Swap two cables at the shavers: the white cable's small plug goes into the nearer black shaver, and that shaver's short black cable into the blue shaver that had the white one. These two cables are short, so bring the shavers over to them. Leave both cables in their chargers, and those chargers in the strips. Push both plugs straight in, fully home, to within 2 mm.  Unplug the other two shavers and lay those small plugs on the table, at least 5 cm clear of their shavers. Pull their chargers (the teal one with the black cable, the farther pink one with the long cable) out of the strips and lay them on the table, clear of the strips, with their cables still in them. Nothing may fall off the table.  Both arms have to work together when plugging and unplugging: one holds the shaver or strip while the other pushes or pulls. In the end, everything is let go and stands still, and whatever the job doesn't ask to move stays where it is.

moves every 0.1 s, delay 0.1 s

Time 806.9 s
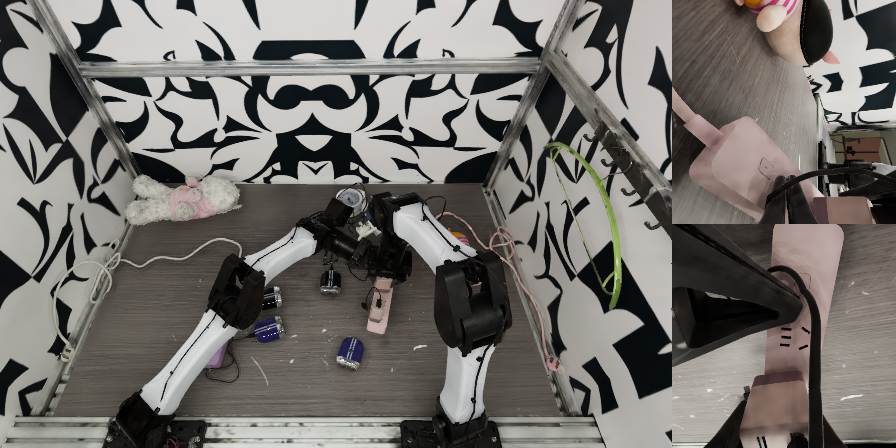C551 R529701367495599491599504485042 L534710381587532463516410460000

R500505499 L495528499496498506500
R500505499 L496525499496498506500
R500505499 L496524498496498506500
R500505499 L496522499497499505500
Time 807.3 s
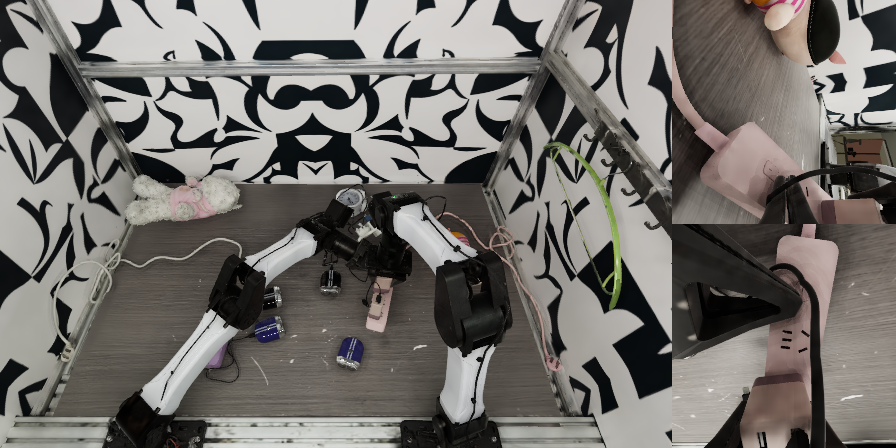C551 R529701367494599491599504486041 L534711382587533463517410460000

R500505499 L496521498496499505500
R500505499 L496521498496499505500
R500505499 L496520498496499505500
R500505499 L496520498496499505500
R500505499 L496520498497499504500
R500504499 L496520498497499504500
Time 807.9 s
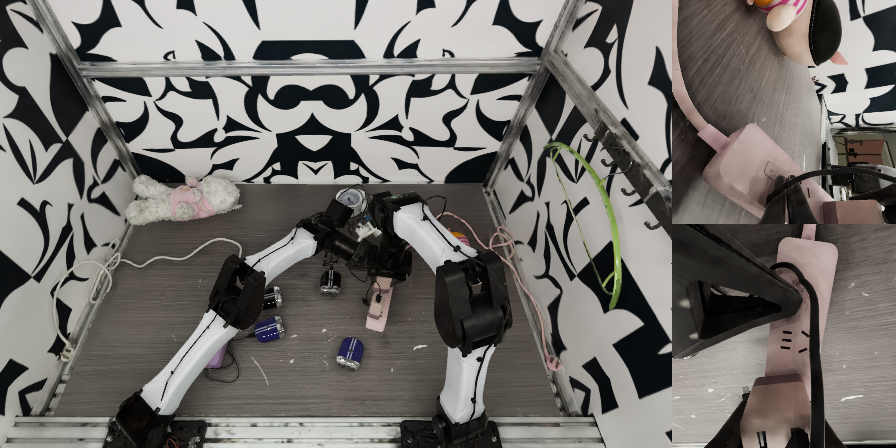C551 R529701367494599491599504486041 L534712382587534464518410460000

R500504499 L496520498496499504500
R501504499 L496518498496499505500
R501504499 L496518497496499505500
R501504499 L496518498496499505500
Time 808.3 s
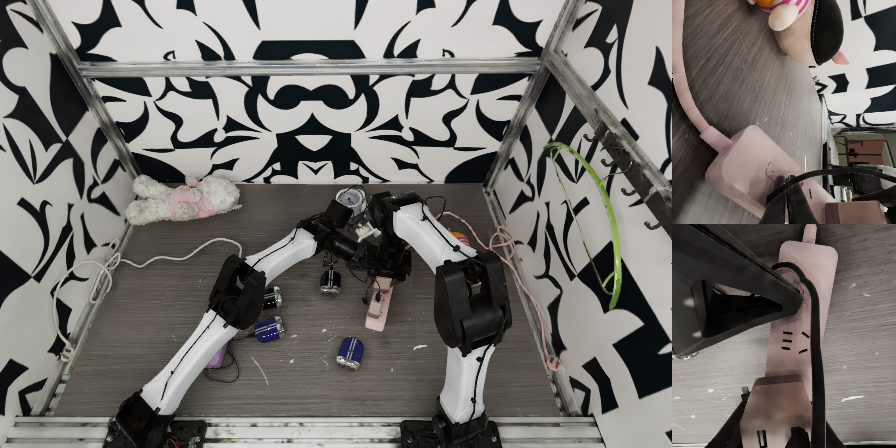C551 R529702367494599491599504486041 L534712382587534464518410459000

R501503499 L496518498496499504500
R501510499 L498510499498500502500
R500517499 L500503500500500500500
R500523499499500498490 L499500499
R501526500 L497496498
R502522500 L497495497
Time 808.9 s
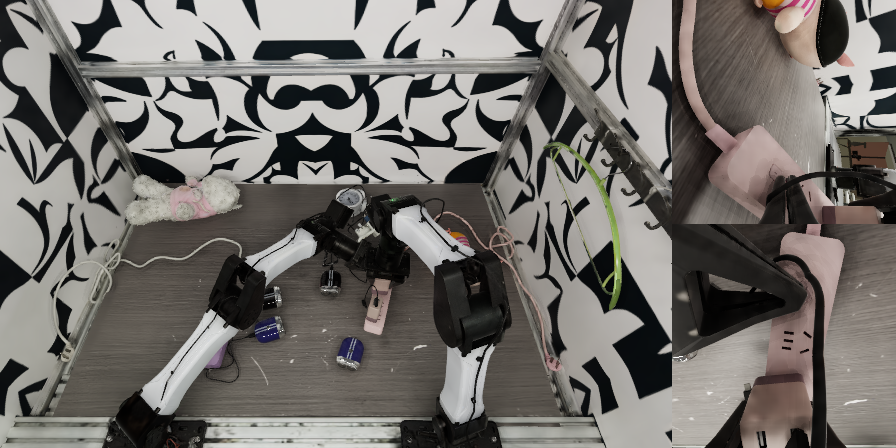C551 R528704366494599491599505487041 L534713383587535465520411459000

R503523501499501497490 L498494496
R504524502499501497490 L498493496
R504524502499501497490 L498492496
R505524503499502496490 L498492496
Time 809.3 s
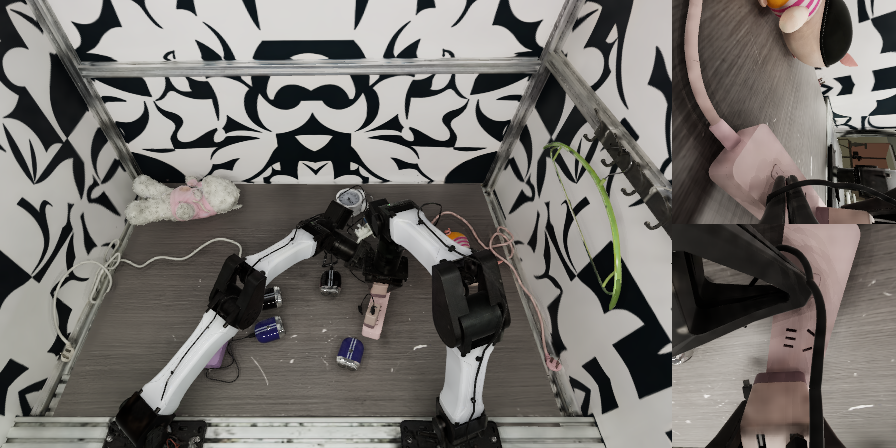C551 R527707365493599490599505487041 L533714383587536466521411459000

R506523503499502496490 L499490495498502498500
R507522502499502496490 L499489495499502498500
R507521501499502496490 L500489496
R507522501499501495490 L500489498
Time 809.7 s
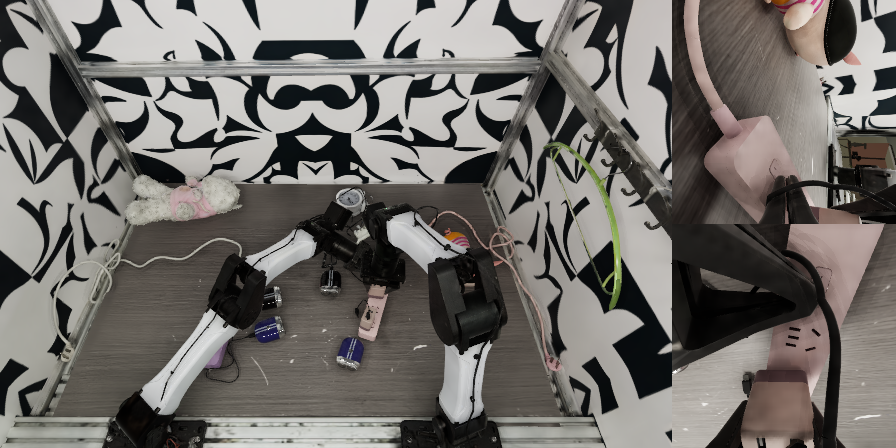C551 R527710366493599491599505487040 L533715382587536465521411460000

R507520500499501495490 L500489499
R508519498498501496490 L501488500
R508517495496502496490 L502487500502501497500
R508516494496502496490 L502487501502501497500
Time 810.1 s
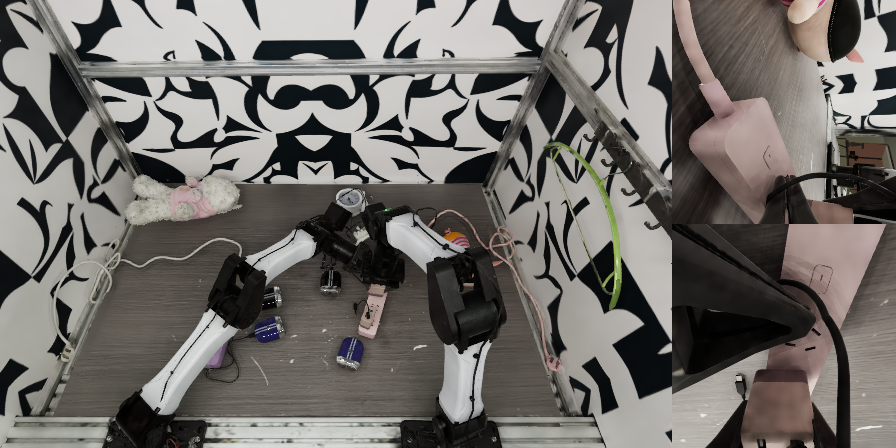C551 R527711368494600494599505487040 L532716382586536464522410462000

R508516494496502496490 L502488501502501497500
R508516494496502496490 L502488501502501497500
R507515493496501497490 L502488501502501497500
R506515493496501497490 L502488501502501497500
R506515493496501497490 L502488502502501497500
R506515493496501497490 L502488502502501497500
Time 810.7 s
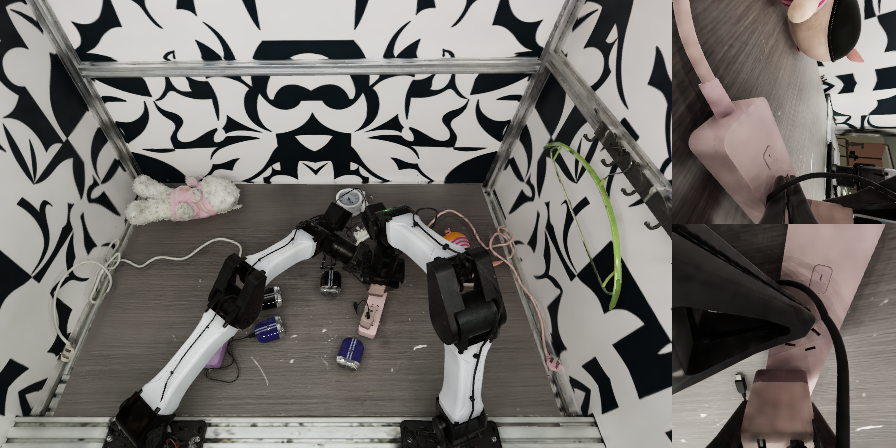C551 R527711368494600494599505487040 L532715382586536464522410462000

R507515493495501497490 L502489502502501497500
R507515493495501497490 L501494500
R506515493496501497490
R506515493496501497490
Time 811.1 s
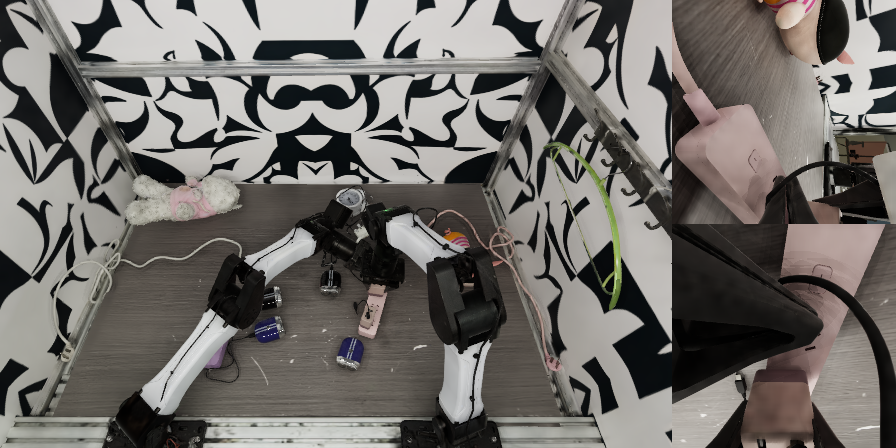C551 R527711368494600494599505487040 L533713382587535464520410460000

R506515493496501497490
R507515493496501497490
R507515493496501497490
R506515493495501497490
R507515493495501497490
